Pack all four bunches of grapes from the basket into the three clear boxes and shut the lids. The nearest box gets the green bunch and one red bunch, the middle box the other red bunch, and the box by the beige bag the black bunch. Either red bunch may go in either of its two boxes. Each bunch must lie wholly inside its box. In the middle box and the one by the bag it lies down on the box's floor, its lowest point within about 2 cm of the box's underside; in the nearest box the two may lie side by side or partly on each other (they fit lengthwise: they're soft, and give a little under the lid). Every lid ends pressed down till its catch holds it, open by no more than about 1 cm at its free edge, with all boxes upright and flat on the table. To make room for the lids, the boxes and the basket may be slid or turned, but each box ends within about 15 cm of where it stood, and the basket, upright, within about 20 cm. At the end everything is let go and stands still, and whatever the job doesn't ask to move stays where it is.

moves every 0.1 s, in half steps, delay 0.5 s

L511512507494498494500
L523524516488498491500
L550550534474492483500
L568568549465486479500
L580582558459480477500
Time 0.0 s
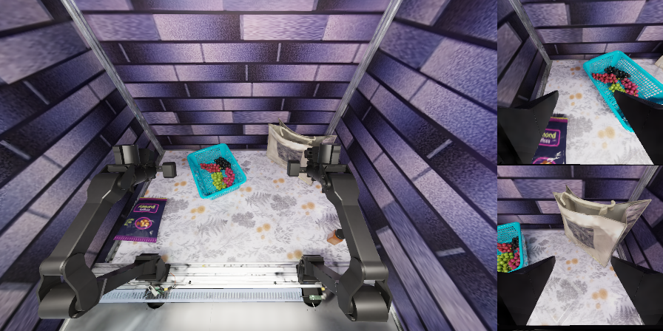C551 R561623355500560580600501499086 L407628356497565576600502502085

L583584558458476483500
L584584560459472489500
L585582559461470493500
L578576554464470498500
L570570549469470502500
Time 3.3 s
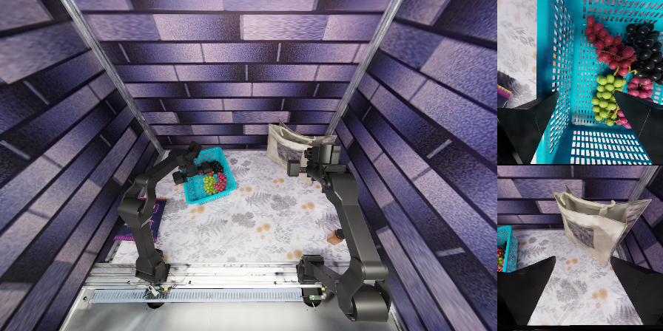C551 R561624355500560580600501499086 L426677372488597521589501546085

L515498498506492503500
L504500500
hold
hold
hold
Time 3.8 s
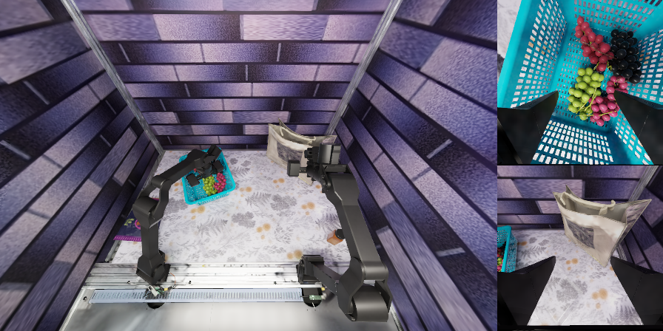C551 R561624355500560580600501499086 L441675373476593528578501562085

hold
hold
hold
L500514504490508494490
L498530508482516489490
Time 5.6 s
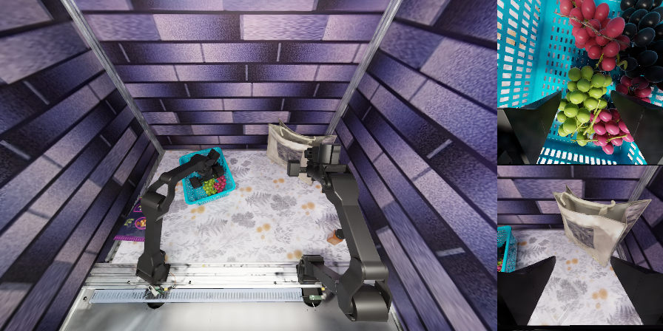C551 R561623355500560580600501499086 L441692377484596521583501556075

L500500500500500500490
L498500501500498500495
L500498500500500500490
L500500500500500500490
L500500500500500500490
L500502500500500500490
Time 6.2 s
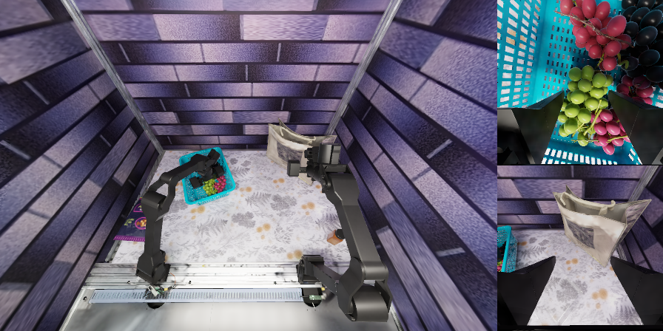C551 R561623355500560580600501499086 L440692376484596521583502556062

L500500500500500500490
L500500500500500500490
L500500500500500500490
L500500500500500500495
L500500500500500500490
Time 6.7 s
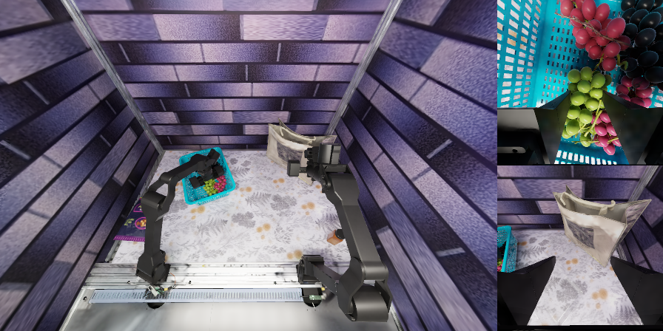C551 R561623355500560580600501499086 L440692377484596521583502556043

L500500500500500500495
L500500500500500500495
L495494499500500500495
L487488498500500500505
L489456493500500500505
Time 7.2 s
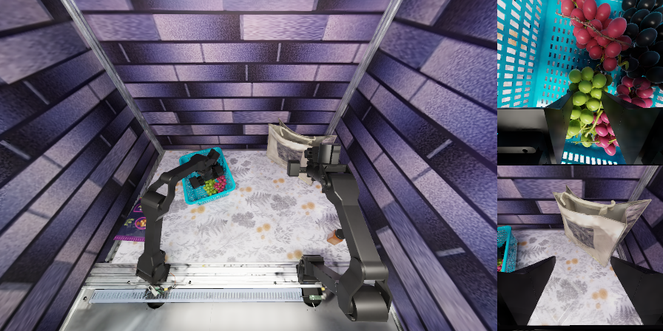C551 R561623355500560580600501499086 L440692376483596521583502556037

L490424490
L500392465499492498490
L509382439496488498495
L516384419498484497490
L500500500500500500491
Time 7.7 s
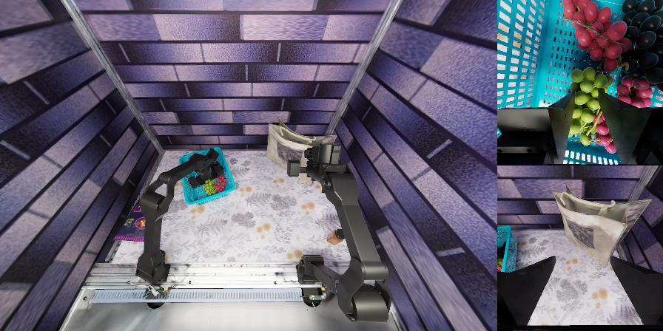C551 R561623355500560580600501499086 L439690376484596521583502556030

L500500500500500500492
L498494492498498501496
L504474479500498500495
hold
hold
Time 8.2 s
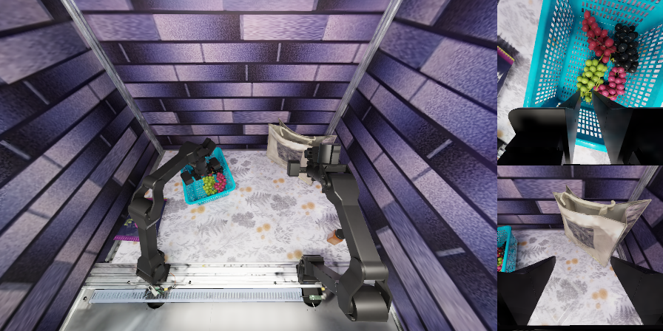C551 R561623355500560580600501499086 L440666366484597519579501562010

hold
hold
hold
L502512511500498496540
L501524522499496494540
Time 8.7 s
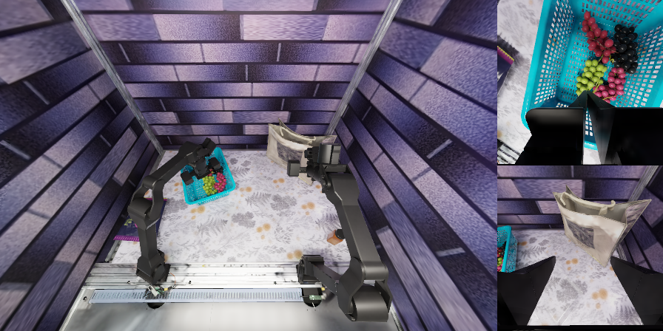C551 R561623355500560580600501499086 L440666366483597519579501562000

L502544543499492487540
L502558559499490482540
L501550553500492484537
L501534534501496490522
L502512515
L500504504
hold
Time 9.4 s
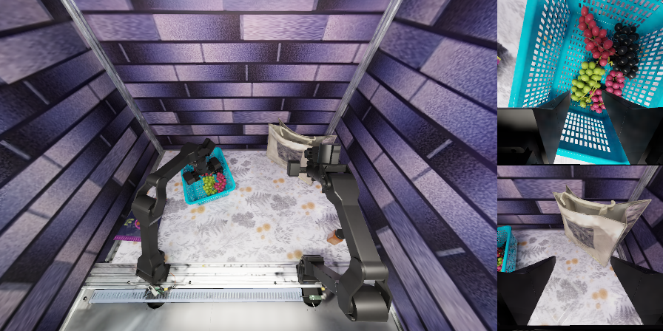C551 R561623355500560580600501499086 L440672372488598518576498565055

hold
L500516504
L500532507
L500554512
L497566515497500499500
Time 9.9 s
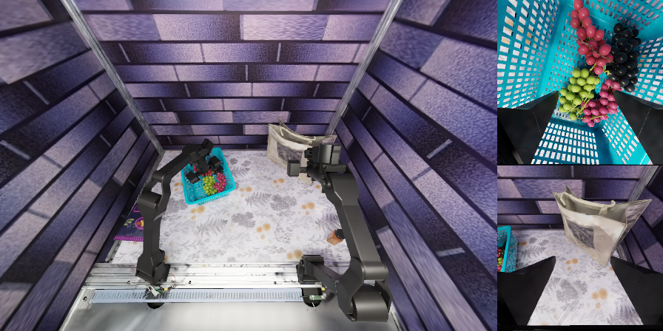C551 R561623355500560580600501499086 L440678378494598518574493567084

L497562515
L497552511
L500534507
L500520504
L501506502
hold
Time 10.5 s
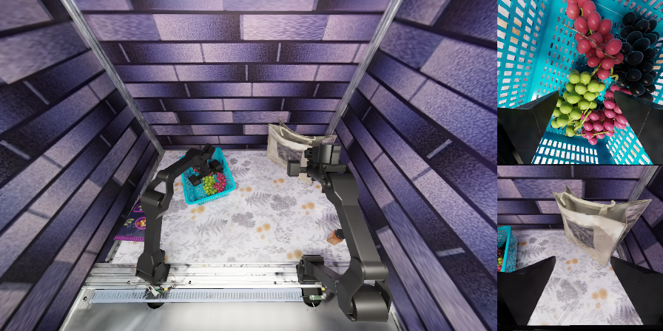C551 R561623355500560580600501499086 L440689380494598517574493567084

hold
hold
hold
L500500500501500502494
L500500500500500500494
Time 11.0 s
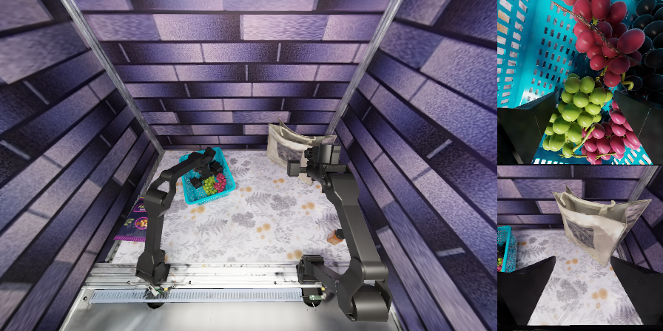C551 R561623355500560580600501499086 L440696381495598517574493567084

L500500500500500500488
L500500500500500500488
L500500500500500500488
L498500501500500500488
L500500500500500500494
L501500502500500500488
L501500502500500500488
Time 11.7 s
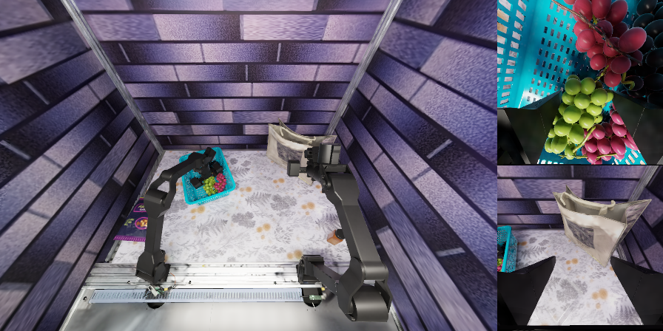C551 R561623355500560580600501499086 L440696381494598517574493567070

L498498501500500500494
L500498500500500500488
L501500502500500500494
L500502500500500500494
L495494499500500500494
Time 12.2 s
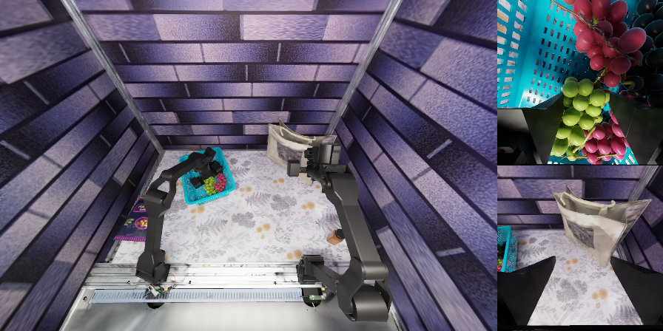C551 R561623355500560580600501499086 L440696381494598516574493567057

L488488495500500500504
L489454493
L491422492
L500394465500494500500
L508382438497490499500
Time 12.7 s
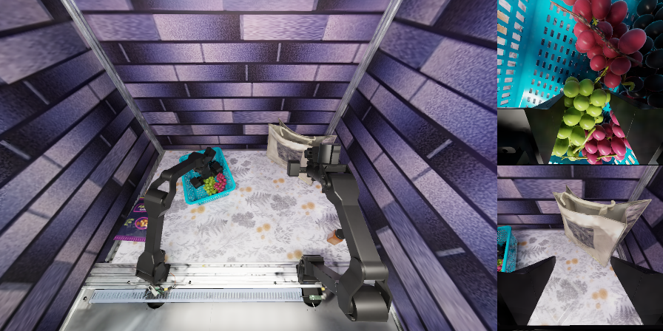C551 R561623355500560580600501499086 L440696381494598516574493567055

L516386417497488499500
L516394408499486498500
L519440385497484499500
L522482367497484499500
L526508358496488500500
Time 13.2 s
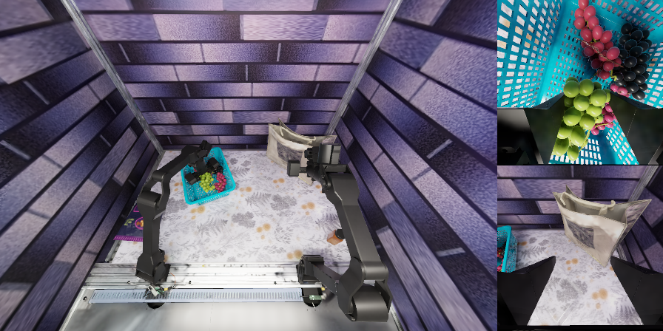C551 R561623355500560580600501499086 L438679377494599516572493569056

L526508358497490499500
L524532366
L523556376
L518576395498502501500
L516582408499506503500
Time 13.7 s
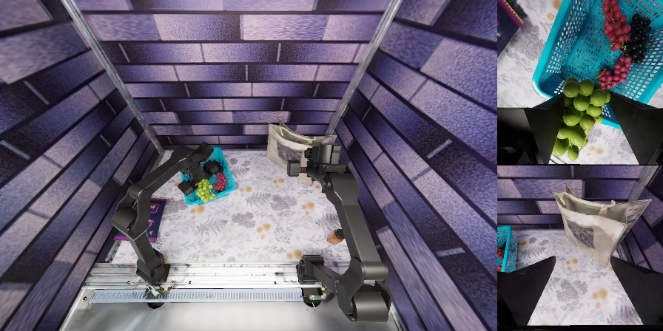C551 R561623355500560580600501499086 L443662349492599514564494577056

L511564436
L507540461500504500500
L503516485
L501506495
hold
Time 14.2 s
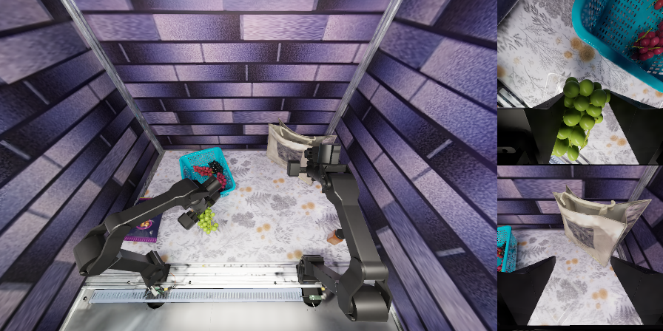C551 R561623355500560580600501499086 L449673318491599513562495578056

hold
L497516499499502498500
L496532500500502496500
L497554499
L500564500
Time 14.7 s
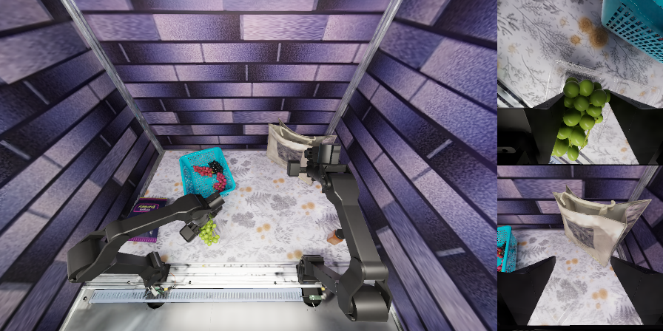C551 R561623355500560580600501499086 L450680311491599514564495577056

L499560498
L495550496
L495534496
L496520498
L499508498
hold
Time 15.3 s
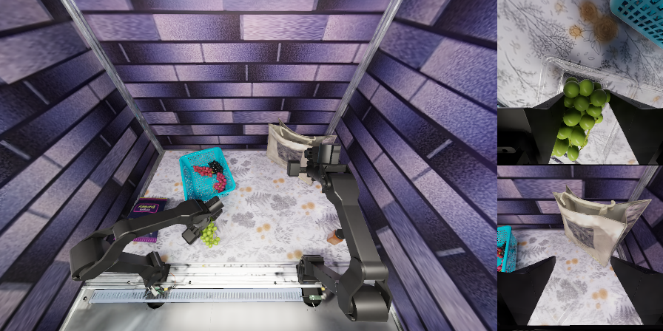C551 R561623355500560580600501499086 L449690311493599514564494576056

hold
hold
L500500500500502500515
L500500500500502500515
L500500500500500500509
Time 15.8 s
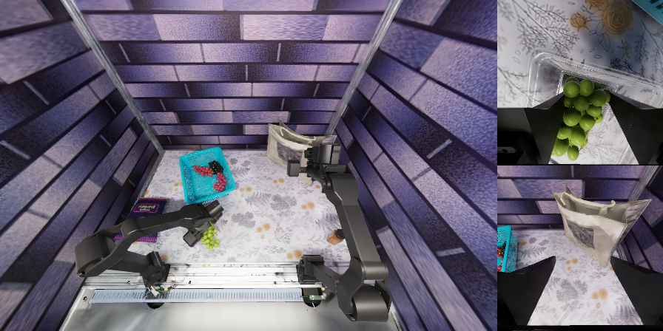C551 R561623355500560580600501499086 L448696310493599514564493576056

hold
hold
hold
hold
hold
L499488498
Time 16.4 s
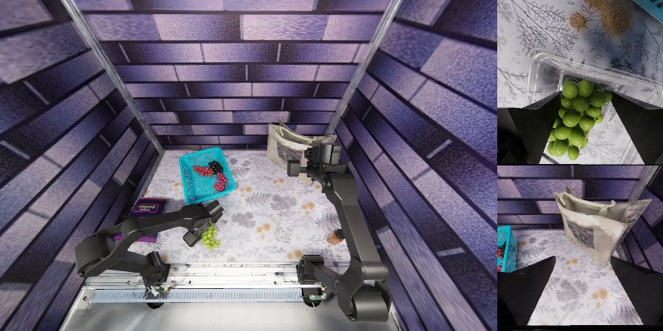C551 R561623355500560580600501499086 L448697310493599514565494576071

L500474496
L504440502499504498500
L505414509498508497500
L505402557501524490500
L505404596503540485500
L506406617509554483500
L506410614513562486500
L506438617521568488500
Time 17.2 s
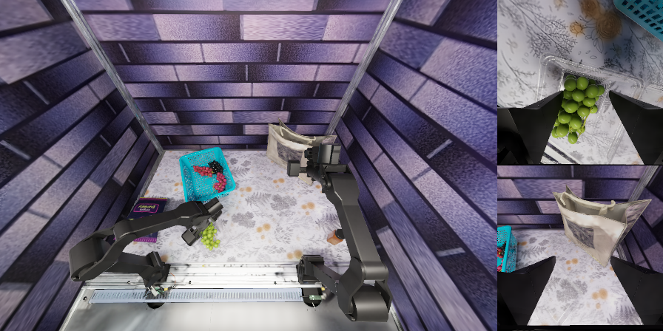C551 R561623355500560580600501499086 L449688310494599514566493575070

L508462621528570488500
L507516616533570493500
L508552613536570495500
L505568601537566499500
L505560592536558502500
